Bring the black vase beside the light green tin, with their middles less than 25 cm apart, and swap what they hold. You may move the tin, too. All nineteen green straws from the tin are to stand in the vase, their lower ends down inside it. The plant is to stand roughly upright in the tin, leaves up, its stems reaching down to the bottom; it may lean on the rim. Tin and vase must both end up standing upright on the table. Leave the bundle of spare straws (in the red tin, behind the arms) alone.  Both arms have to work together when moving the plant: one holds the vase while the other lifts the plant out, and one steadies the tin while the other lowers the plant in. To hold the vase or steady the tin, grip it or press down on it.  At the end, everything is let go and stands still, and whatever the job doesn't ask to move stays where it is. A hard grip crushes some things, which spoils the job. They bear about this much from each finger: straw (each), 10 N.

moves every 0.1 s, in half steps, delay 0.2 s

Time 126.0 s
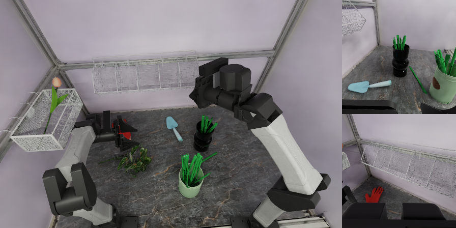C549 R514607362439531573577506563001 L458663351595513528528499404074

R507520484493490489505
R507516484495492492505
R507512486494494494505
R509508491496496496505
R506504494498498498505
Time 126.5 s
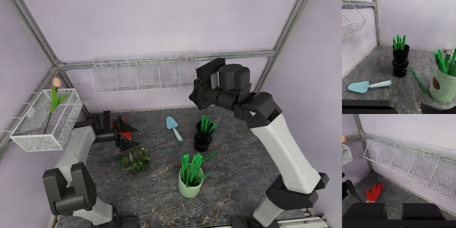C549 R514610361437535569575504566001 L458663351595513528528499404074

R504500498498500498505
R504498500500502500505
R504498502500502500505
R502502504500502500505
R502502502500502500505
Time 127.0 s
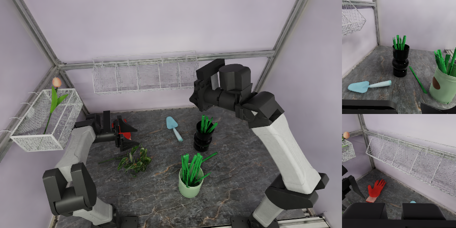C549 R514610359436537568574503568001 L458663351595513528528499404074

R502502504500502500505
R502502504500502500505
R502502502500502500505
R502502502500502500505
R514518503492512505505
R526534504483524509505
R540538503477536514505
R546522501479544521505
R548510499480546525505
R550510499480548527505
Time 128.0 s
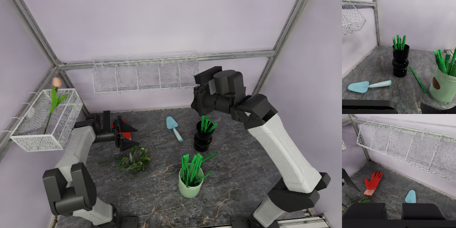C549 R517620360443547568580510560001 L458663351595513528528499404074

R548516497480548527505
R546524497478548525505
R543526491476544526505
R543526489476542526505
R548534475474542528507
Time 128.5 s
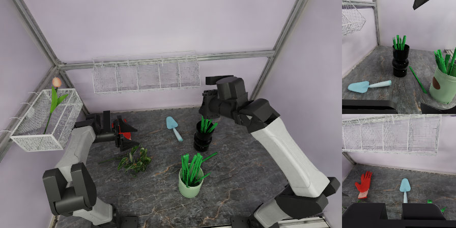C549 R526628360458554573591525534001 L458663351595513528528499404074

R549540463470542530507
R545544453470540534507
R542542449469538536500
R536544442469534538507
R530544442469532540500
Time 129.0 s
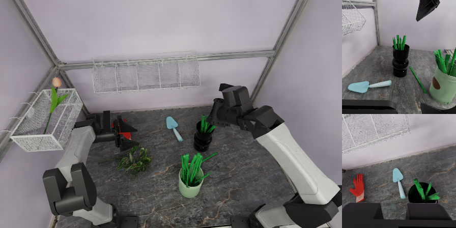C549 R536641355469564571591542501008 L458663351595513528528499404074

R526544442469530540507
R522544443469528540500
R520544443469528542507
R520544443469528542500
R520544443469528542507
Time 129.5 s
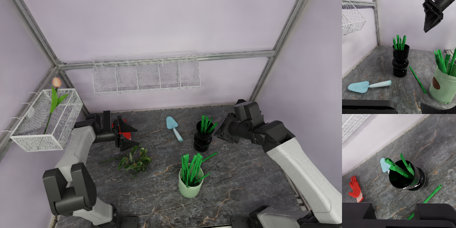C549 R544652345471571564580554476016 L458663351595513528528499404074

R518542445471526542500
R515542451469526540507
R513542457469526538500
R508542472468528532505
R507546482466528528500
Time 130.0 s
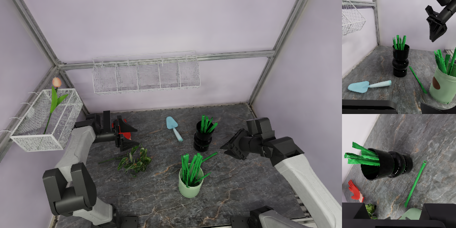C549 R552664335468577555561561449025 L458663351595513528528499404074

R504546504464528522500
R503550520461530515500
R500556536457530511500
R499556544457532507500
R502548552460534505500
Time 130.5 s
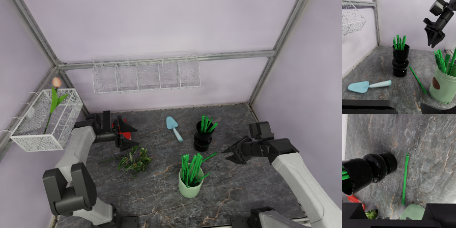C549 R555675335468585543543553427027 L458663351595513528528499404074

R504538562464536502500
R505532569466536500500
R508536567466536498500
R512540563464538496500
R512542559462536495500
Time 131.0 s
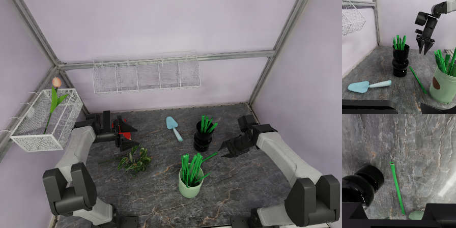C549 R555687344472594521528529409027 L458663351595513528528499404074

R511526541474528496500
R508526535478524495500
R506524526480522495500
R504526530480520495500
R502528524486516497500
